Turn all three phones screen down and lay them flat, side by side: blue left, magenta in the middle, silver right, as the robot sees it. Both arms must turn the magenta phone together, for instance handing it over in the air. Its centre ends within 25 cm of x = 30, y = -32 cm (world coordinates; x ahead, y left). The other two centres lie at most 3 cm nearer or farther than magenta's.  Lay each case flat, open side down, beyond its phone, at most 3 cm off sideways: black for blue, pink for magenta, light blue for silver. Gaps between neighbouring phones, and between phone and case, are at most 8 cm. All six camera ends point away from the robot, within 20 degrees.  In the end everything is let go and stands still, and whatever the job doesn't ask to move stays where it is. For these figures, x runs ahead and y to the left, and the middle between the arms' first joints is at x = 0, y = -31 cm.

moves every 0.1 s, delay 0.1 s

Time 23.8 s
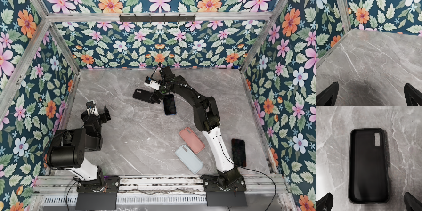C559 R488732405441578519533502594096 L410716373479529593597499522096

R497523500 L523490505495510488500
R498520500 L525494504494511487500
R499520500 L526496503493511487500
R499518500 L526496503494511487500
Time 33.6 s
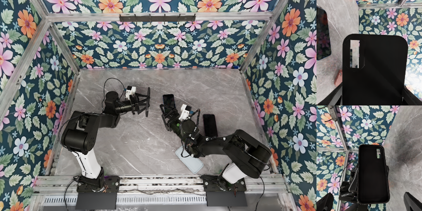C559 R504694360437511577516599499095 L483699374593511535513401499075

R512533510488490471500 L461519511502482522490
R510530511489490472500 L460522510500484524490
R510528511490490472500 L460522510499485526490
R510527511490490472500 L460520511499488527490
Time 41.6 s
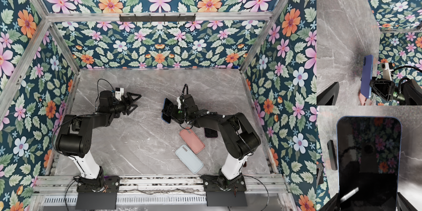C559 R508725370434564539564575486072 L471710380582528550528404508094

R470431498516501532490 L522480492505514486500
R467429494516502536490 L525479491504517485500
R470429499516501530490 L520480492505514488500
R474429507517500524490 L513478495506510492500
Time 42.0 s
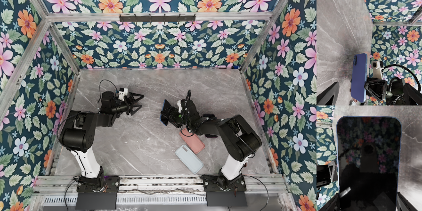C559 R504723365426552543550585483072 L477710378589519541517402509094

R480431512517499519490 L508477499508507495500
R478433505517500523490 L513477498508510493500
R480438502516499521490 L512479499507509494500
R477437498516500525490 L516479497506512492500
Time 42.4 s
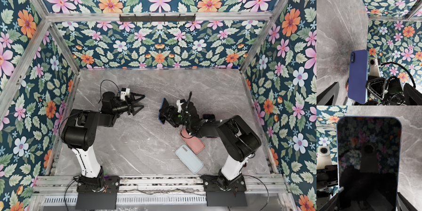C559 R502719366422543547541590485072 L479708378592514537512401508094

R477436499515501526490 L516479496506513492500
R477437500515502527490 L516478496506514492500
R480443502514501523490 L513480496506511493500
R483445504514502521490 L511480496506511494500
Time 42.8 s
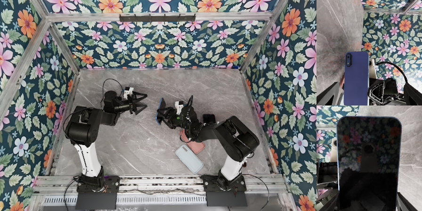C559 R498714364418531549528595486072 L482706378595509529506401508094

R485444505514502521490 L510482496506510495500
R484444504514502521490 L511482497506511496500
R484445503513501521490 L511483496506510496500
R485446502513501521490 L511484496505511496500
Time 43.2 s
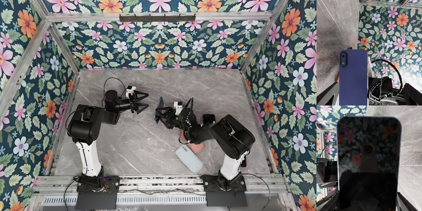C559 R496712364417523552519597487072 L484704377597505523503400508094

R487446501513501520490 L509486496505509496500
R489448501513501517490 L506488497505507497500
R491450501513500514490 L504489497506505498500
R492452501513499513490 L504489498506504499500
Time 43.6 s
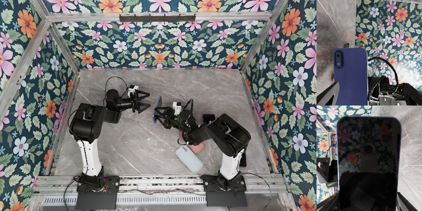C559 R494710364417517553512598487072 L486703376598502518501400509094

R493454501512499512490 L503490499506504499500
R493455500512499511490 L503490499506504499500
R493456500512499511490 L503492499506503499500
R493458500512499510490 L502495499504502500500
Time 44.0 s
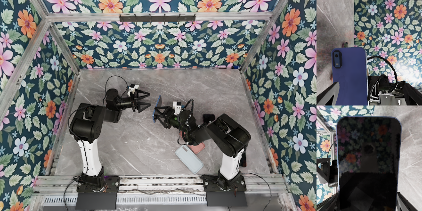C559 R494708364417515553510599489072 L486700376599501516500400504094

R494461501511499509490
R496466502509500508490
R498471503508500506490
R499480502505500504490
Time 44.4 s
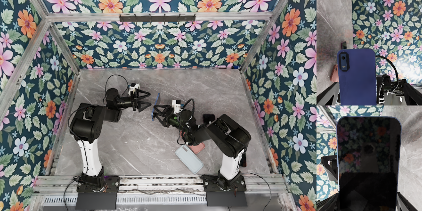C559 R492701364416505554503600496072 L487700376599500514500400503094

R500491501502500502490
hold
R500505500
R500506500
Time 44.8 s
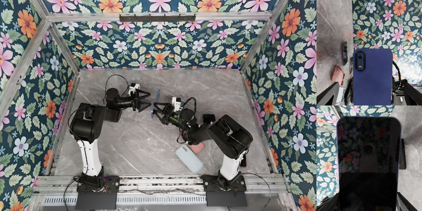C559 R492697365416501554501600499072 L487700376599501514500400503094

R500506500
R500506500
R500505500
R500505500
R500505500
R500505500
R500505500
R500505500
R500505500
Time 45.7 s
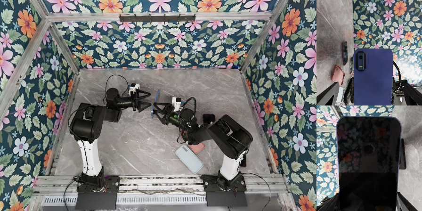C559 R492697365416501554501600499072 L487700376599501514501400503094

R500504500
R500504500
R500503500
R500503500
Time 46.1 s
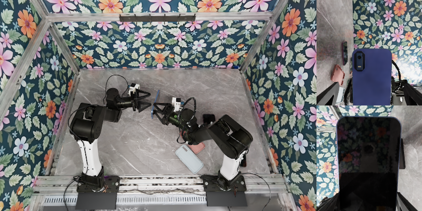C559 R492698365416502554501600498072 L487700376599501514501400503094

R500503500
R500503500 L507499499
R500502500 L514499497
R500502500 L521499495
L524499494
L520499496
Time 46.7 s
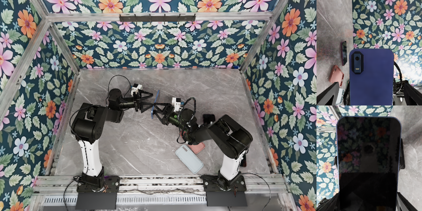C559 R492698365416502554501600498072 L492700374599501513501400503094

L516499498
L508499500
L504499501
L501498501
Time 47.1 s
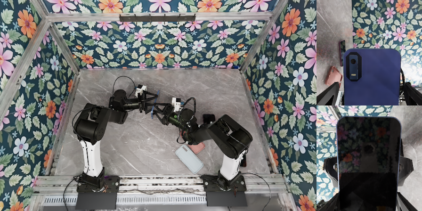C559 R492698365416502554501600498072 L496701374599501514501400504094

hold
hold
hold
L501498500500500500461
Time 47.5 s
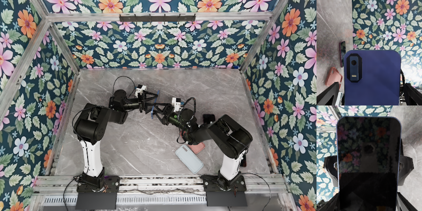C559 R492698365416502554501600498072 L496701374599501515501400504094

L501498499500500500461
L500498499501500499478
L500498499501500499484
L500498499501500499484
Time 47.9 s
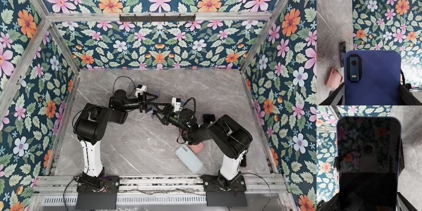C559 R492698365416503554501600498072 L496701374599502515501400504072

L500498499501500499484
R502500500501500500525 L500498499
R503500499501500500525 L499498499
R510500498501500500518 L495498500
R516503496 L491499501
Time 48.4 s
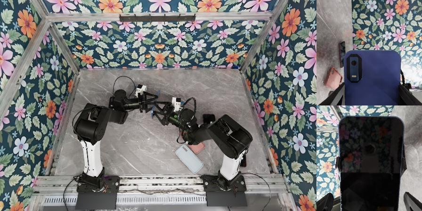C559 R492697365416501554500600499095 L496700374599501515500400503072

R521505494499499496500 L483501501500497502490
R524504493500498493500 L476503500500495503490
R526500491502495487500 L466503497502488507490
R527505487503492481500 L461502495505483511490
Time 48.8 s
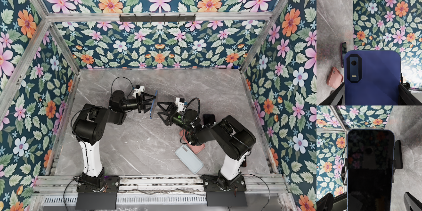C559 R498696364415502553503600501095 L491701374598503520502400504072

R527515484501491476500 L460502493506481515490
R527526480500489473500 L460506494506480519490
R526535477497489471500 L459515494504480522490
R526538476497488470500 L459522491502481524490
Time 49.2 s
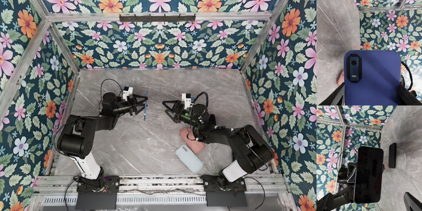C559 R507694362414514549521597510095 L480698371591514539516401497072

R526537474497488470500 L458527489500483526490
R526533475497488471500 L458529488498485528490
R526529475498488472500 L458529486497488529490
R526527475499488473500 L458531483496490530490
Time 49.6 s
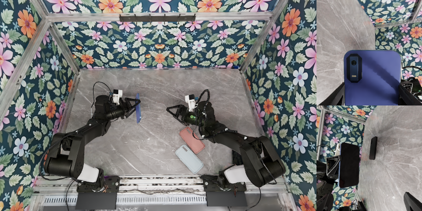C559 R514700358416535542544588515095 L468701368577532555539408498072

R527528473498488473500 L459533480494492531490
R527529471498488473500 L459534478493494531490
R528528471498488473500 L460534477492496532490
R529527472499489473500 L460531478492498532490
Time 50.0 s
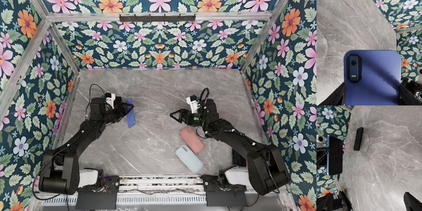C559 R520705353423552536562575524095 L457707363560554560564423505072

R530527473499490472500 L461529479492500531490
R530526473499490472500 L461525481492501531490
R530526473499490472500 L462524482492503530490
R530526472499490473500 L463524482491505530490
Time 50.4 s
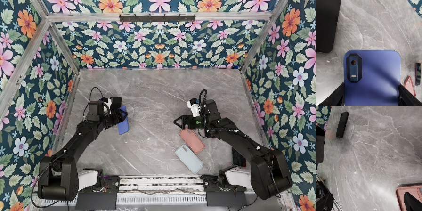C559 R527710348434568532575557533095 L446716357540573555583446511072

R529527472499490473500 L465526482490506529490
R529527473499490473500 L467528482489507529490
R527528472499490472500 L469533483487508528490
R526529472499490473500 L472536483485509527490
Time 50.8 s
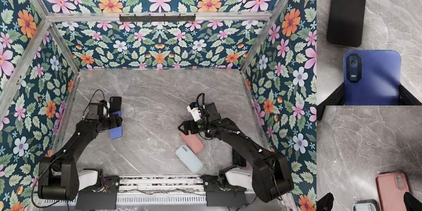C559 R533716344449580531583537542095 L437722353521585548595471509072

R522524476497493479500 L480527487487507520490
R522525477496494480500 L484524489488508518490
R521527476495495481500 L488521492489508515490
R520528475495495482500 L489523492489507515490
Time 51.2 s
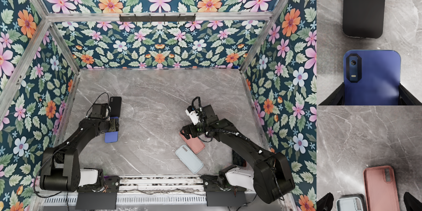C559 R537719343461586532585520549095 L432730350508592538599489505072

R519527475494496484500 L490520491490506512490
R517525478493497485500 L492517492493504508490
R515523480493497486500 L493514494494502505490
R514524480493497486500 L495515494495501503490
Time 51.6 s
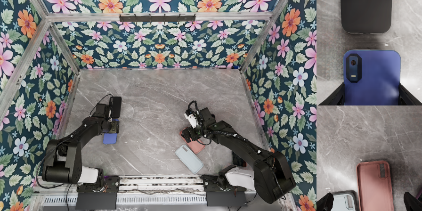C559 R538723341469589533585510552095 L430734350502594535600497501072

R515525480493497487500 L495518492494501503490
R515525480493497487500 L496519490494501502490
R514524481493497487500 L496520488494501502490
R513521482494498489500 L496519487494501502490
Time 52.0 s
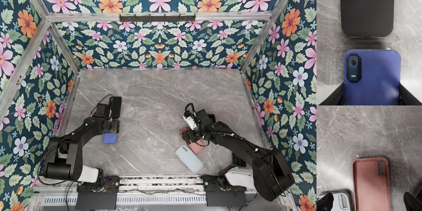C559 R539726340475591532584503555095 L430736351501594535600498500072

R512518483494499491500 L496515488494500502490
R512515484494500493500 L496512489494500502490
R511514484493500494500 L496511489493500501490
R511514484493499495500 L496512488493500501490
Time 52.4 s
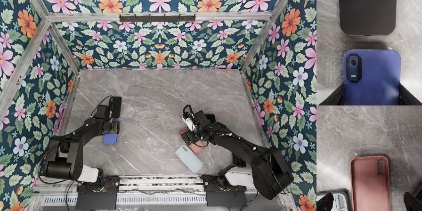C559 R540727340477592533583501555095 L430737351501593536600499500072

R510514484493499495500 L497512488493500501490
R510512485493499495500 L498510489494501501490
R508509488494500496500 L498507490495501501490
R505505492496500497500 L498505492496500501490
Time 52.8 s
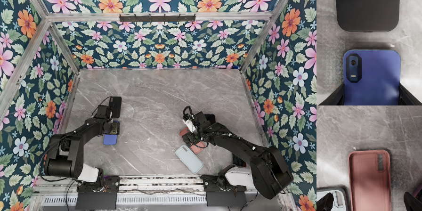C559 R542730337480594529583500556095 L430739349501595532600499499072

R503503495 L499503494
R502501497 L499502496
L500501498
hold
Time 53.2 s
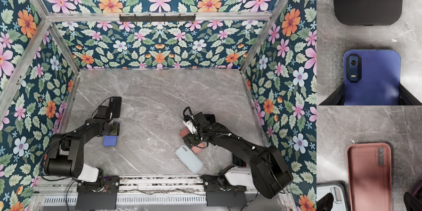C559 R543731336482595527583500556095 L430740348501595531600500499072

hold
hold
hold
R494509510501499501500 L499500499499500500514
R489518519500497501500 L499500499499500500507
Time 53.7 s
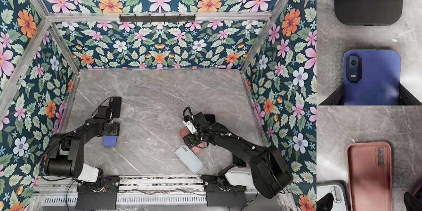C559 R543731336482595526583500556095 L429740348500595530600500499073

R487524523501497501500 L500499499500500500522
R486520525503497502500 L501497501500500500514
R487510523506498504500 L501490502501500499509
R492511515504499503500 L500483502
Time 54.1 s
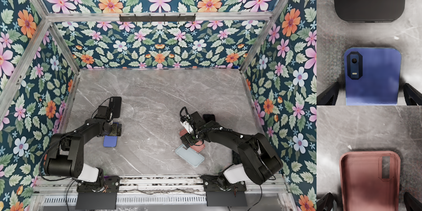C559 R540740340483596523581500559095 L429740347500596529600500500094

R495507510504499502500 L501470503
R497507507503500502500 L502458506
R499507505 L504457509505500497500
R501507503 L505464507504499496500
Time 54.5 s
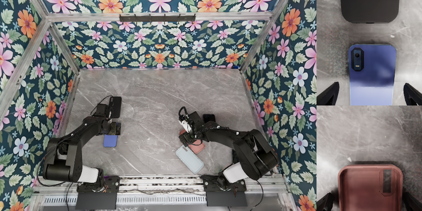C559 R538740342480594527581500559095 L429731348500595530600500500094

R502507500 L509473504505497491500
R503507499 L513476506506495487500
R503507499 L517476511509493483500
R503507499 L520475514511493481500
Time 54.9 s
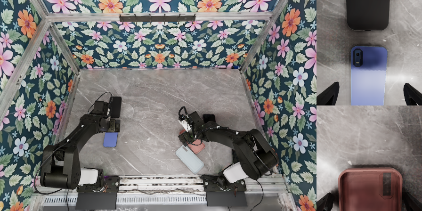C559 R538740342480594527581500559095 L431726348505594532600494504094

R503506499498500499464 L522476517512493480500
R503506499498500499464 L524476518513494479500
R503505498498500499480 L524479518512494478500
R503503497498500499485 L525480517511495478500
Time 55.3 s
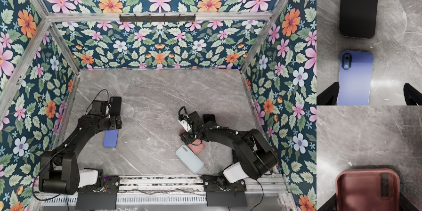C559 R537740343479594528580500560075 L436723351516590540597478510094

R504488499498500499485 L523481517511496479500
R504474500498500499485 L522480517511497481500
R504459503 L520480516511498482500
R502460506 L516481514509499486500
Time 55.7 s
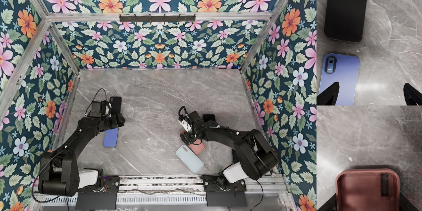C559 R539737341482595524580500560075 L441721353527585546592463514094

R500461508502502503490 L518480515510499484500
R500468505500503505490 L521479516510499482500
R496467507498506512490 L524478517511499479500
R489461512498508520490 L526476517511500477500
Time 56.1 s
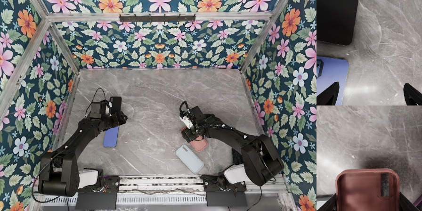C559 R539730342480595523581502559075 L445720355535579550586452515094

R482459516498510525490 L528476518511501476500
R476460518498511528490 L529475518511501475500
R472462519497511530490 L529476518510502475500
R470463522497511531490 L529477517510503475500
